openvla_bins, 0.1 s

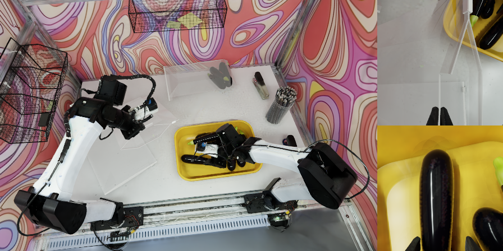R 77 142 872, -61 32 72, 13 -86 49, 45. L -171 6 735, 35 20 91, 52 77 -37, 1. Camera 865, -3 -50 -86

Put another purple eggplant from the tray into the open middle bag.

128 129 128 128 128 128 129 128 126 126 127 128 128 0
